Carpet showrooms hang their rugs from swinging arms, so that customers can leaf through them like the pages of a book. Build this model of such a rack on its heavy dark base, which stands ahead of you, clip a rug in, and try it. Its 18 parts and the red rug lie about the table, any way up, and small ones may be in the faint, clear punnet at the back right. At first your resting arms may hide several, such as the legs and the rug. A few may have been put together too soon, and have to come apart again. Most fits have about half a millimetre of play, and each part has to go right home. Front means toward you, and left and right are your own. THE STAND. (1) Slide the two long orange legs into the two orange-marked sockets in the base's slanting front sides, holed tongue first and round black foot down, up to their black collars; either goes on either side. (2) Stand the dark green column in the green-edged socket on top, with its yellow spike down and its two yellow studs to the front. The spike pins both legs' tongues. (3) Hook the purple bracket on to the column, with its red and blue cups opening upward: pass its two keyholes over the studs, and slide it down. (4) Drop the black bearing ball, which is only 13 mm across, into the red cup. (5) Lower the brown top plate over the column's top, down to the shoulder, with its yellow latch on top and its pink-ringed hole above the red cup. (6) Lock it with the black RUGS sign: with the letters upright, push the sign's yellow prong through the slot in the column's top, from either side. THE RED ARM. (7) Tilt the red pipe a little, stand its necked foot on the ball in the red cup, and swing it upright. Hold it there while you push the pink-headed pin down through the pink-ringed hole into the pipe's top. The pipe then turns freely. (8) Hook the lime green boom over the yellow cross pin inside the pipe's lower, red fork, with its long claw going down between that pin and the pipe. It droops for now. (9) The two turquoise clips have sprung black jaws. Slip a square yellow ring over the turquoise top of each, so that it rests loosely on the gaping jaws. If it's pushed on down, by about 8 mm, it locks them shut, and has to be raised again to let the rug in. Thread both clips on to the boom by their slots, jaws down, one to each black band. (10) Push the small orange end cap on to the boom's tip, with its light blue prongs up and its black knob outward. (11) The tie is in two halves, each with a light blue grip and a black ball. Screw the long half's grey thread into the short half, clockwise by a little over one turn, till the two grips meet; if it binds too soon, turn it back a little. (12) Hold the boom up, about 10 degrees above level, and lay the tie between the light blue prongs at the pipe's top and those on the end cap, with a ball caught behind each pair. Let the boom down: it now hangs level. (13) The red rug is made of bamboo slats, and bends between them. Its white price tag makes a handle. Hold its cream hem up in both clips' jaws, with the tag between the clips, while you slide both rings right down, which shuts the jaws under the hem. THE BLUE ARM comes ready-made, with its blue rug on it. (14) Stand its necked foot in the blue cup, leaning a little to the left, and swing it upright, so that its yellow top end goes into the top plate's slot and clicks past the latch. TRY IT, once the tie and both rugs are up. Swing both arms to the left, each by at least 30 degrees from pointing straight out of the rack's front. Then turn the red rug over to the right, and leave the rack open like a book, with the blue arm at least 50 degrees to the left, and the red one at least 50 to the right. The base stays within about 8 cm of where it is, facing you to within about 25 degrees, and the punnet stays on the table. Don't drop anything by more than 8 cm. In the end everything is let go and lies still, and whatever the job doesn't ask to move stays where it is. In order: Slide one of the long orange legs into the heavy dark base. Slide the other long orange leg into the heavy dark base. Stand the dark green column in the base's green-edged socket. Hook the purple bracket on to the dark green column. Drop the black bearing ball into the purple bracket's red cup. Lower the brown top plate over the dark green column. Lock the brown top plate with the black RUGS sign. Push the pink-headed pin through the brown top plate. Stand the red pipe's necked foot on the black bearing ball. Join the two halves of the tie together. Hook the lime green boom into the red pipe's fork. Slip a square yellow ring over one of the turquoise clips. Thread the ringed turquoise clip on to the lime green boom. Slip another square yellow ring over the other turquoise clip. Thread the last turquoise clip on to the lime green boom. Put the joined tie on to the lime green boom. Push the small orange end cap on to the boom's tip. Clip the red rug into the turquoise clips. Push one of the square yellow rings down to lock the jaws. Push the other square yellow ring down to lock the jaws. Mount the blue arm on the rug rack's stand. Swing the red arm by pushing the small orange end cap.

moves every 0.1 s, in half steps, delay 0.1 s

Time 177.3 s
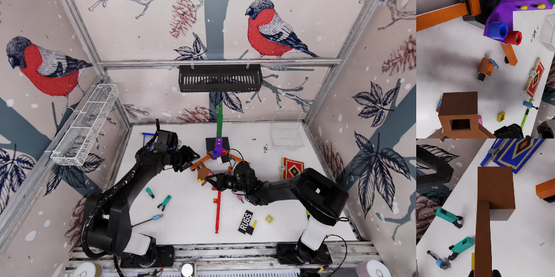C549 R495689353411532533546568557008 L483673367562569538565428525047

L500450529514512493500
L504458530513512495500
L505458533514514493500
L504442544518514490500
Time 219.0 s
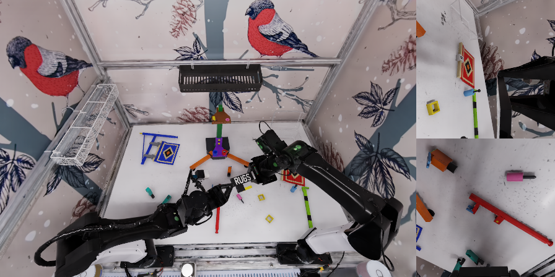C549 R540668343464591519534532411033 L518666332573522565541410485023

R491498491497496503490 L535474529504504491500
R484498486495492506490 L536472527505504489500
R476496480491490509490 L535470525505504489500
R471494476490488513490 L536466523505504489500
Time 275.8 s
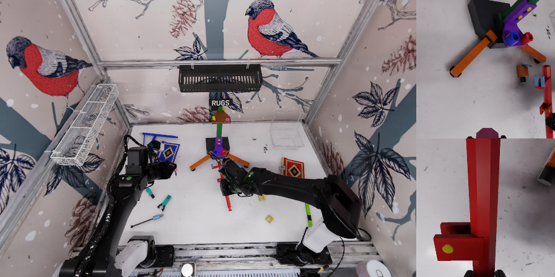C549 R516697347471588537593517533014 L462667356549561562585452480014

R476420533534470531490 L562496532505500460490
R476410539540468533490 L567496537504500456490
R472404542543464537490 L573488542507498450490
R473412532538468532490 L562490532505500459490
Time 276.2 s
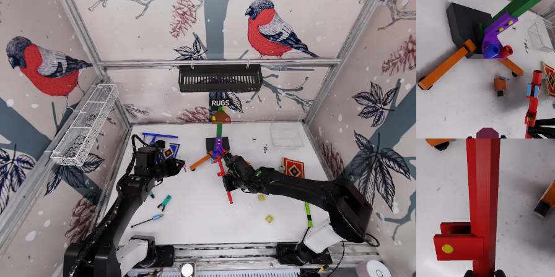C549 R516692353461581543587519545014 L471669361559550563575436481014

R475404537542468534490 L567490537504500456490
R472396538547464537490 L571482541507498450490
R474406528540468533490 L562484532507500459490
R478398534545466536490 L563488531507500455490
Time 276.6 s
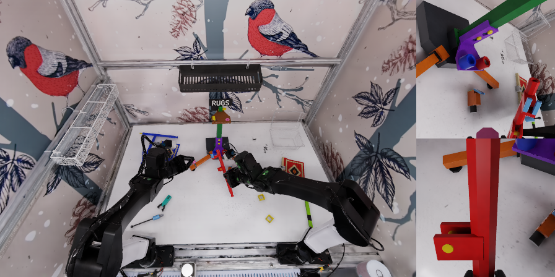C549 R517688358450573547581519556014 L481672367567539563561422483014

R475392535549462537490 L566478538511498450490
R475400526544466533490 L557478530510500458490
R476394529548464535490 L560480532509498456490
R476390529552460536490 L563470535511496450490
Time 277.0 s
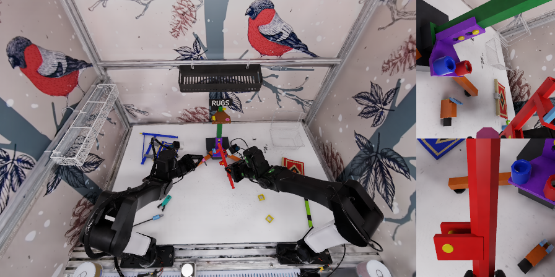C549 R518684364440563549573519566014 L490675372573527563545412485014

R476400520545464531490 L554474526512496459490
R480404524550464531490 L531472514509496471490
R479408523551460532490 L509452509515496482490
R482412529557454534490 L503458503514498489490
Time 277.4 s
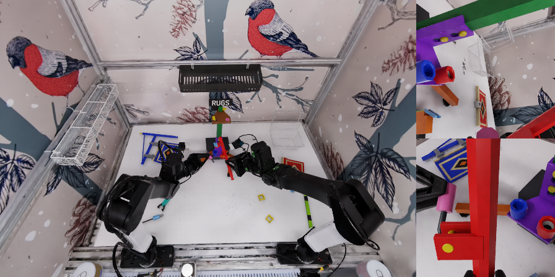C549 R518677369428549550563515576014 L497676376575515564531406485014

R490410533559454535490 L504474500508500493490
R488406527563452535490 L504478500507500494490
R484398521567450537490 L504484500506500496490
R484392521569448536490 L503490497
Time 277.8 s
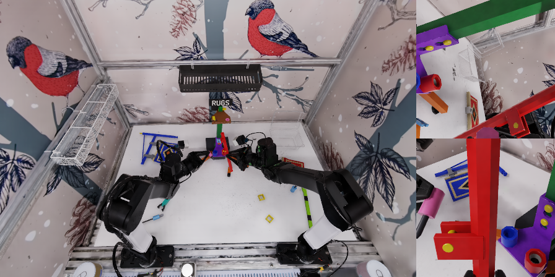C549 R519676377417534545550510586014 L497672376575510565528406482014

R486386522573450537490 L503496497
R490384522575450538490
R492392514572452535490
R494402499562460528490
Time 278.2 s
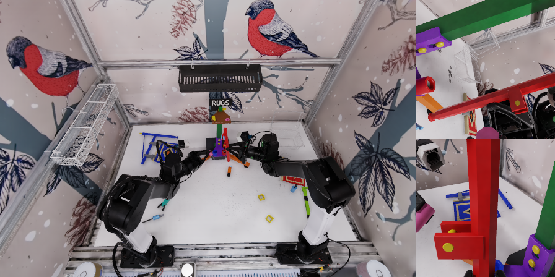C549 R519672385407513535535498594014 L497671376575508565527406480014

R493416490546470521490
R492428488535476516490
R494440493526480511490
R497448501522486510490
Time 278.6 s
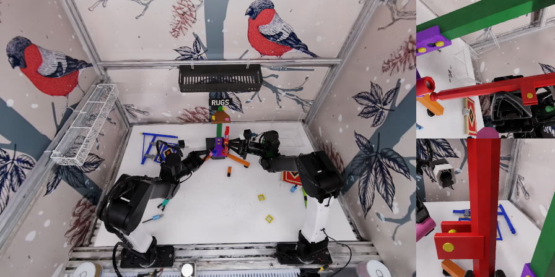C549 R518669387403502524524490597014 L497671376575508565527406480014

R498452505523490508490
R497454512523494508490
R497456516523496508490
R496456514525498507490
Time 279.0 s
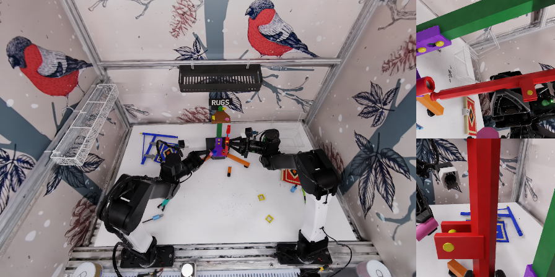C549 R519669388402501518518493598014 L497671376575508565527406480014

R497456512527502508490
R498458510528504506490
R498458510528506506490
R498458510526506505490
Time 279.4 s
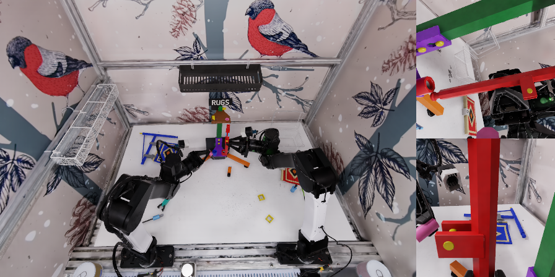C549 R519669389401500516516494599014 L497671376575508565527406480014

R500458511526506505490
R498458510526506505490
R498458510526506505490
R498458510526506505490
R500458511526506505490
R498452510526506505490
R498446510526506505490
R500442511526506505490
R496440509526506505490
R495436506526506505490
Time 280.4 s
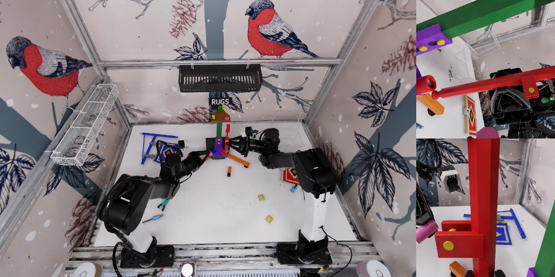C549 R519668389401500516516494599014 L497671376575508565527406480014

R494442508526506505490
R492448507526508505490
R492452507526508505490
R490458507526508505490
R490464507526508505490
R490468507526510505490
R488472508526510505490
R488478508526510505490
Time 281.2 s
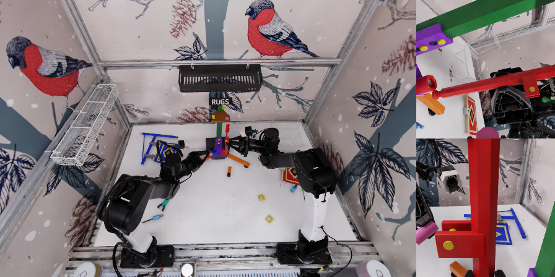C549 R518668389401500516516494599013 L497671376575508565527406481014

R488482508526510505490
R490482508524512504490
R493482510522512505490
R495482511520512505490
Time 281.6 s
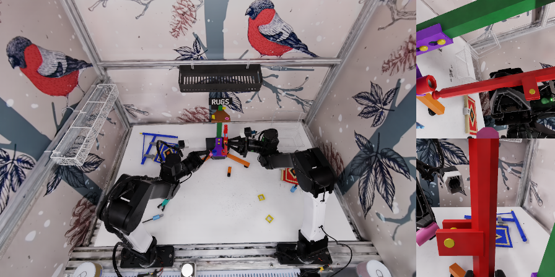C549 R517668388401498515515492599014 L497671376575508565527406480014

R497482512520512505490
R497482512520512505490
R499482513518512504490
R499482513518512504490
